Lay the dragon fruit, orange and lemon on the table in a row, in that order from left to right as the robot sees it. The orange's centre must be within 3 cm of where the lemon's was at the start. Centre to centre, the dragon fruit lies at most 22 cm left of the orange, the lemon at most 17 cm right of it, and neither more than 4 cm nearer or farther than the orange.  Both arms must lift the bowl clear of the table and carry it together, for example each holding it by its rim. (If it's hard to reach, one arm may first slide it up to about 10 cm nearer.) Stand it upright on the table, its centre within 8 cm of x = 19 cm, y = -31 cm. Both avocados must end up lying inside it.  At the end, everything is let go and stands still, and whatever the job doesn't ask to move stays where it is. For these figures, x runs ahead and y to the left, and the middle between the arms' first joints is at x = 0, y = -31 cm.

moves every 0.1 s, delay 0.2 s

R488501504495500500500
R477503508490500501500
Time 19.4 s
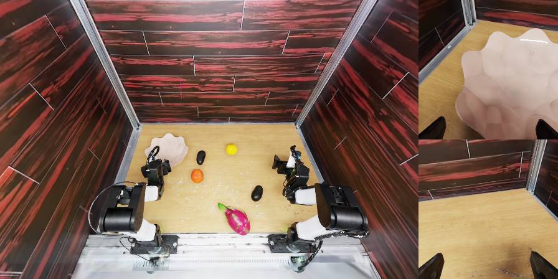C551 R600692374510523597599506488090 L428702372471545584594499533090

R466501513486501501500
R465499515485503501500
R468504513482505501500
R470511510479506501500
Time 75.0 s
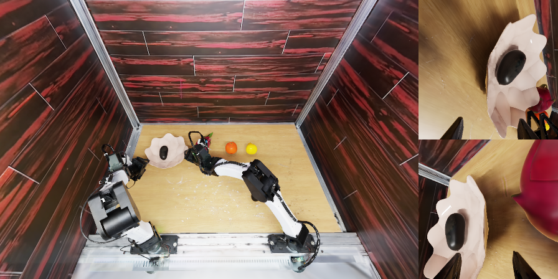C551 R467705388447552567572569504052 L417697367528566569544427552053

R491511518 L502524521
R496508514 L499517517500497501500
R498504512 L498514514500497501500
R499502509 L497512511
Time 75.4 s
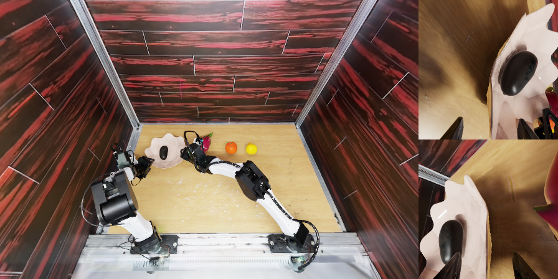C551 R461710393447552567572569504052 L420705373529567568544427553053

R500502507 L498511509
R500501505 L498510507
R501502504 L498510506
R502501504499499499492 L498509505499499501492
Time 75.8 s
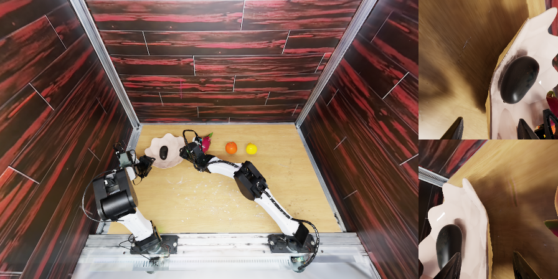C551 R460711395447552567572569503052 L420707376528566569543427553053

R502500504500499499492 L498509504498499501492
R502499504500499499484 L498508503498499501484
R502499504500499499484 L498509503498499501484
R501499504500499499484 L498509503498499501484
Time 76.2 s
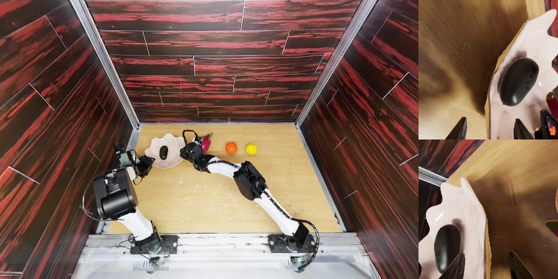C551 R460711395448552567572569503042 L420707376528566570543427552043

R501500502500498499484 L499507503498500501484
R499501500500498499484 L499503503499500501484
R499502498499499499487 L498499503501500501486
R499493498499499500490 L499491501501500500489
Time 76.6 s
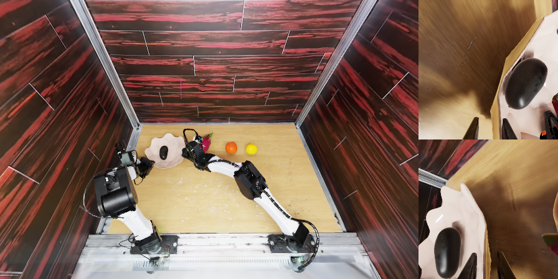C551 R460711397448552567573569503016 L420710377527568568543428554018

R499484499500500500493 L500484499500500500492
R505474494 L505474494499500500495
R510462490 L509463490
R510463491 L509465492
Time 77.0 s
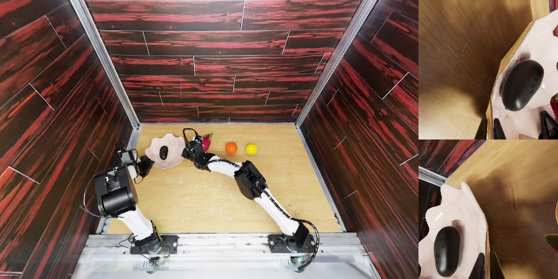C551 R460711397447553566573568504005 L420709377527568568545428554005

R507465495501502502497 L506471496503501497496
R504475498501502502497 L503481500503501497496
R504482498501502502497 L503488500502501497496
R504482498501502502497 L503487501503501497496
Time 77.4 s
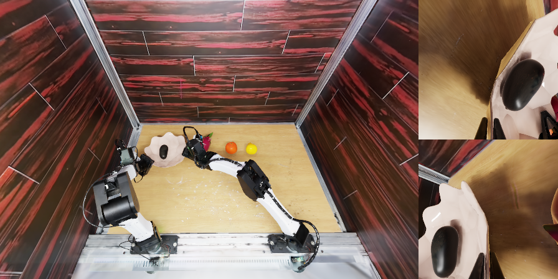C551 R462706395447554565574567504004 L422703375525570567546430555005

R504481499501503502497 L502487501503501497496
R503481500502503502497 L502486502503501497496
R501482501502502503497 L500487503504500498496
R500487501501502503497 L500490502503500498496
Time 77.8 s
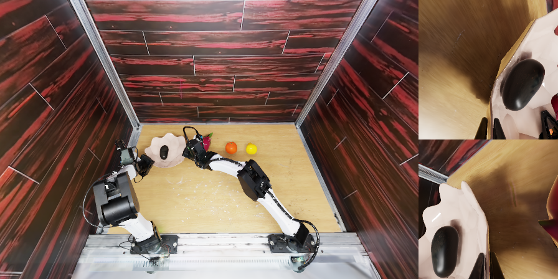C551 R462705394448555565575566503004 L422703375527570566546430555005

R499492501500501503497 L499495501
R499497501499501503497 L499498501
R499498501499501503497
R499498501
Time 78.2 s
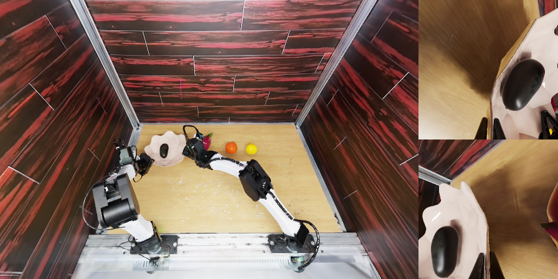C551 R463702394449554567575566504004 L423700375528568568546429553004

R499498501
R499498501
R499498501
R499498501
R499498501
R499498501
R499498501
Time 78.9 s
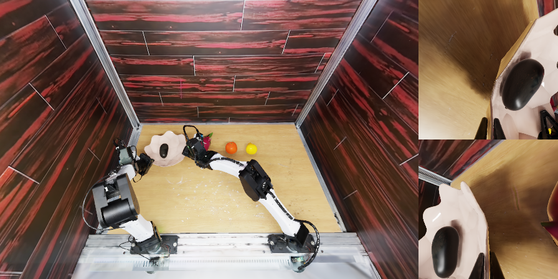C551 R463702394449554567574567503004 L422700375528568568545428553005

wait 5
R504494498 L504496497
R508489494 L508491494
R518487485 L518489485
R526486477 L526489477500500501496
R530491471501501499497 L530495472499500501496
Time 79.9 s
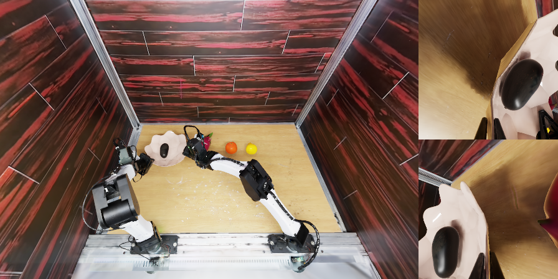C551 R464701393449553567573568502004 L424698375529567568545428552005

R530497470500502499497 L528501471498501502495
R529502470 L527506472498501502495
R528505468500502499497 L526509470497501503495
R529504468500503499497 L526509470497501503495
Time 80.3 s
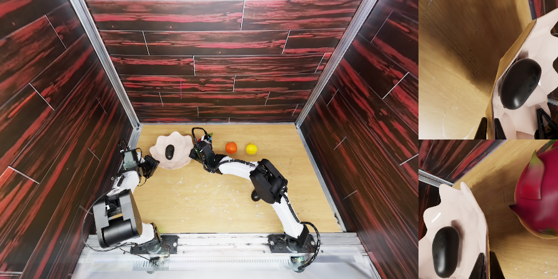C551 R475696385450553569573568501004 L434693368532565569545426549005

R528502468501503500497 L525508471498501503495
R529502468501503499497 L525508472498501503495
R529503468501503499497 L526509471498501503495
R529503469501503499497 L525509472498501504495
